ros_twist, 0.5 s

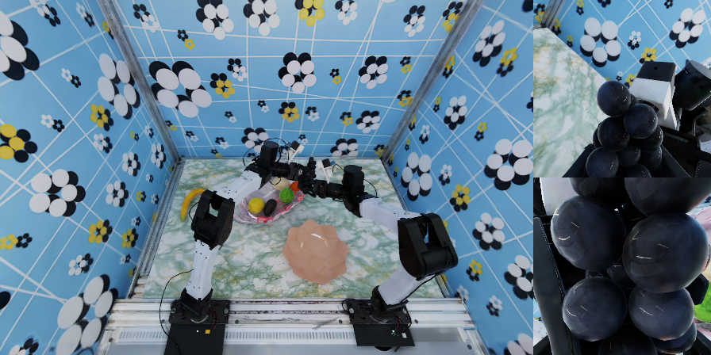R 393 -71 208, 34 92 -21, 57 -38 -73, 91. L 431 -90 242, -1 -98 -19, -69 -13 71, 53. Camera -123 72 888, 64 0 -77, 0 -100 -1

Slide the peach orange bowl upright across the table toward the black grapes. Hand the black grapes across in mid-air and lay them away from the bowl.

right_twist: {linear: {x: -0.001, y: 0.002, z: 0.002}, angular: {x: 0.01, y: 0.00, z: 0.01}}
right_gripper: {position: 0.018}
left_twist: {linear: {x: 0.001, y: 0.001, z: 0.000}, angular: {x: 0.00, y: 0.00, z: 0.00}}
left_gripper: {position: 0.012}
